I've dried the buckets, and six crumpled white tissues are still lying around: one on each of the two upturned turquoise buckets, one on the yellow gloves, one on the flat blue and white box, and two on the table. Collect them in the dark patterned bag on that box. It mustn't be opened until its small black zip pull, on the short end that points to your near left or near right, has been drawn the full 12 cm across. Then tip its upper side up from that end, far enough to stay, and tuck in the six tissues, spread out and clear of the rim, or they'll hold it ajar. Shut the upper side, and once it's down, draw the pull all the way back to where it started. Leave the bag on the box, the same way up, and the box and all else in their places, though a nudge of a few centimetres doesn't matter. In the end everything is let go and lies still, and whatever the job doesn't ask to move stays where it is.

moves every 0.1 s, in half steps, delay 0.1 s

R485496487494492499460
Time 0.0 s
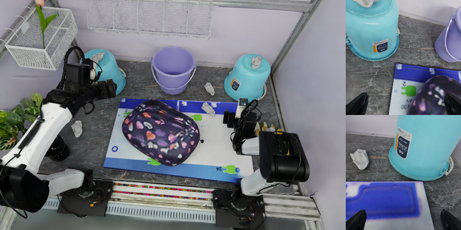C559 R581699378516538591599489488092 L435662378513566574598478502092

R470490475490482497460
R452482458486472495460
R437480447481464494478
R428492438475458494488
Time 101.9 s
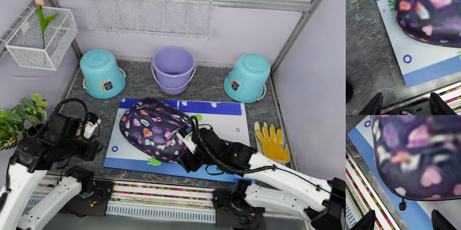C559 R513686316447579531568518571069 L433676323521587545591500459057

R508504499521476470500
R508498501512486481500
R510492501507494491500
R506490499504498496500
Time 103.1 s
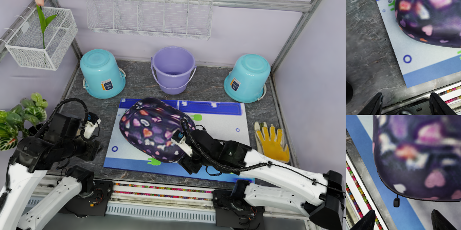C559 R514687316455583533559500581069 L433676323521587546591500459057

hold
hold
R492510497500502498461
R485522491498502498461
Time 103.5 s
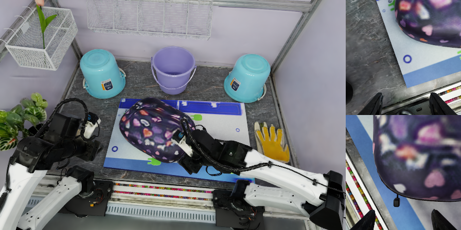C559 R514687316455583533559500581060 L433676323521587545591500459057

R485532493498502496480
R490538499498506496500
R494540503498506498500
R498538500498506498500
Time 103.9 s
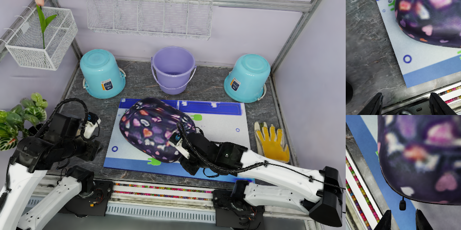C559 R512689315456584533559500581031 L433676323521587545591500459057

R498536500
R498534500
R500536500
R500538502
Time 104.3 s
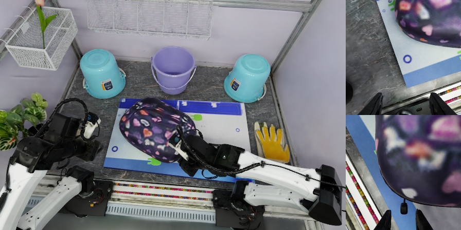C559 R511692315456584533560500580031 L433676323521587545591500459057

R500532502
R500526502
R500522500
R502520500
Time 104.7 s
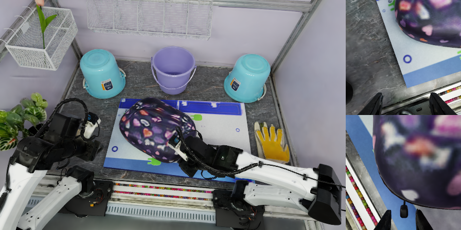C559 R511693315456583533560500580031 L433676323521587545591500459057

R504518500
R502510500
hold
hold
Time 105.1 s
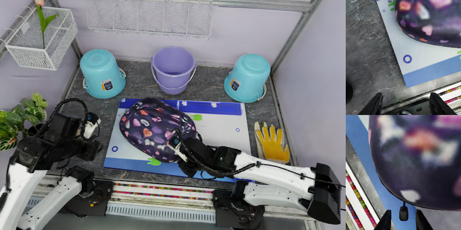C559 R511696315457584533560500580031 L433676323521587545591500459057

hold
hold
R502502500500500498476
R502502500500500498476
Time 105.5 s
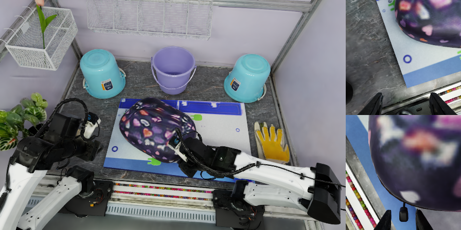C559 R511696315457584533561500580025 L433676323521587545591500459057

R502502500500500498489
hold
R511500509
R518500519
R529500530
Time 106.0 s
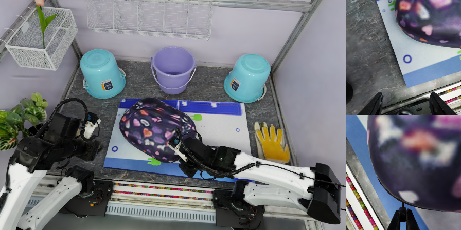C559 R512696315457584533561500579009 L433676323521587545591500459057

R538500539
R542500540
R542500538
R539500537500494500500
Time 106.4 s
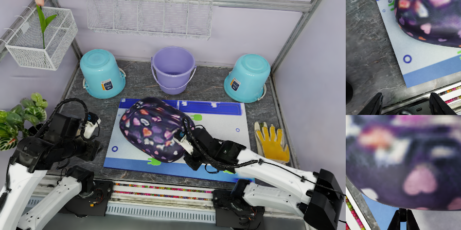C559 R517696322458584534562500578009 L433676323521587545591500459057

R539500535498492500500
R537498535498492500500
R535498533498492500500
R522498518498492500500
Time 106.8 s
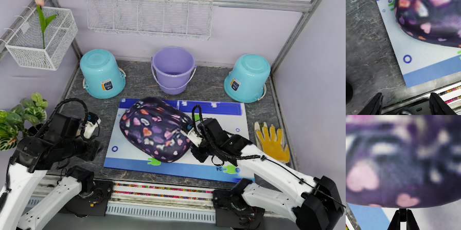C559 R524696330458584534563500578009 L433676323521587545591500459057

R518496517498492500500
R518496517498492500500
R522494522498494498500
R515494513498494498500
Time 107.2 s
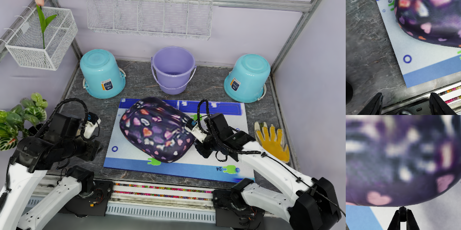C559 R528696334457584534562500578009 L433676323521587545591500459057

R511494509498494500500
R511494509
R511494511
R511494511
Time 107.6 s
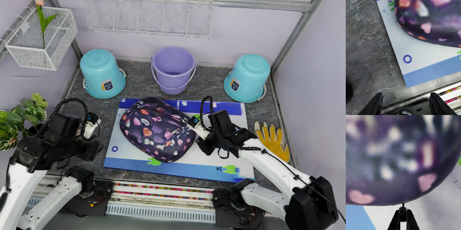C559 R530696336457584534562500578009 L433676323521587545591500459057

R511494511
R511492511
R507492505
R502492502
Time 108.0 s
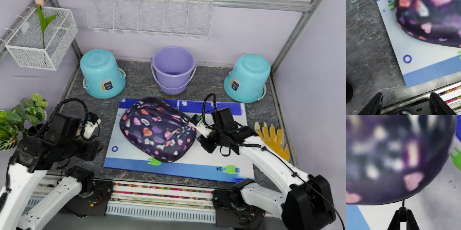C559 R531696338457584533561500579009 L433676323521587545591500459057

R502494502
R502494500
R502492500
R502492502
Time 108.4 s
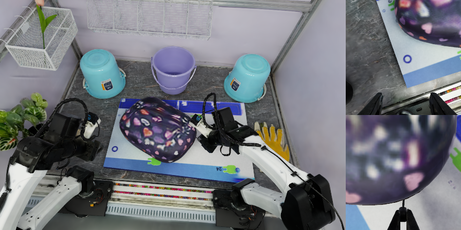C559 R532696338457584533561500579009 L433676323521587545591500459057

R502494500
R500494500
R500496498
R500496498
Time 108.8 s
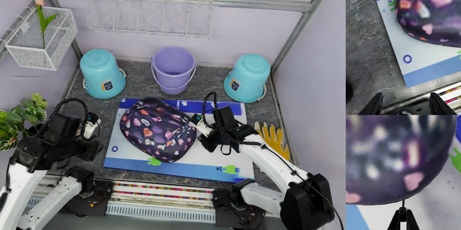C559 R532696339457584532560500580009 L433676323521587545591500459057

R498496498
R498496498
R498498498
hold
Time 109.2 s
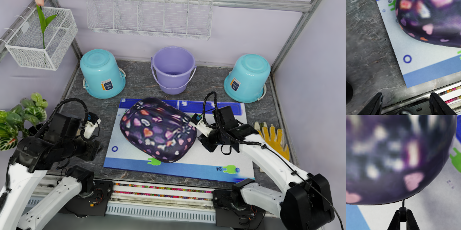C559 R532696338457584532560500580009 L433676323521587545591500459057

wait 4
R498498498500500500522
R498496498500500500522
R495480494502500502513
R493462493
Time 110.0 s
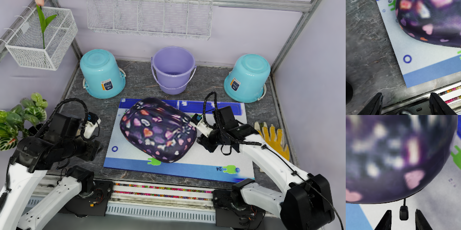C559 R532696338457585531561502579030 L433676323521587545591500459057

R493440487506498503500
R490430479506498503500
R492430473504498502500
R493434468502500500500
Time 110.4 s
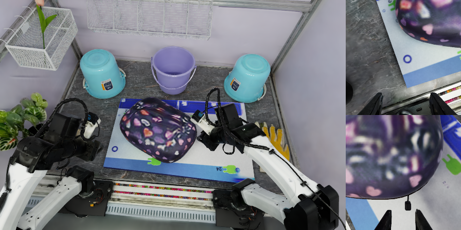C559 R531685336453581535561501579030 L433676323521587545591500459057

R498462478
R505488488499502494500
R510510495497502492500
R508512501499502492500
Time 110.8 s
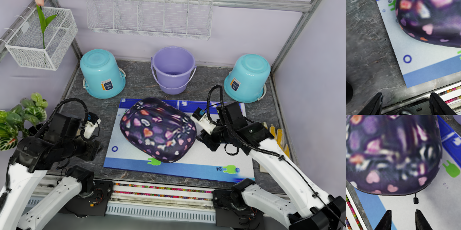C559 R529677333451580535561503579030 L433676323521587545591500459057

R506508503501500492500
R505508506503500494500
R503506506503500494500
R501506506
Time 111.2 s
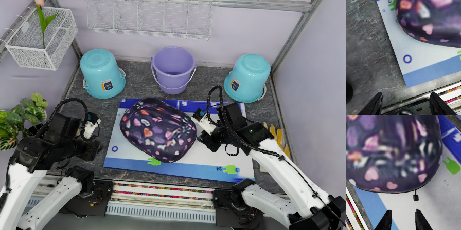C559 R530678332453581535562502578030 L433676323521587545591500459057

R500504504
R500502504
hold
hold
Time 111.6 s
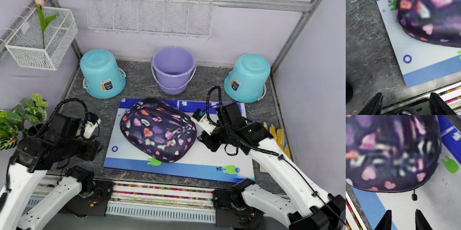C559 R530679333455582535562501578030 L433676323521587545591500459057

hold
hold
hold
hold
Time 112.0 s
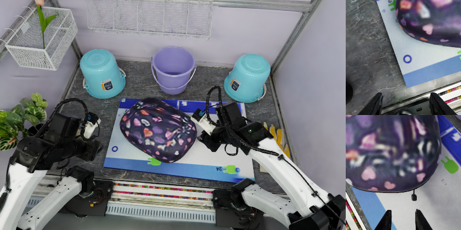C559 R530678333455582535562500579030 L433676323521587545591500459057

hold
hold
hold
hold
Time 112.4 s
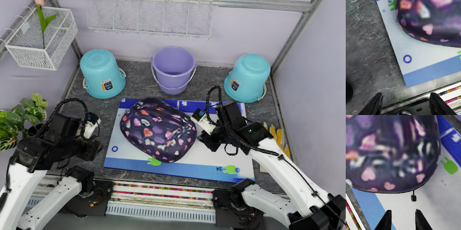C559 R530678333454582536562500579030 L433676323521587545591500459057

hold
hold
hold
hold
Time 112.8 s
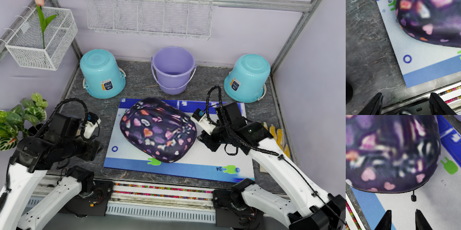C559 R530678333454582536562500579030 L433676323521587545591500459057

done
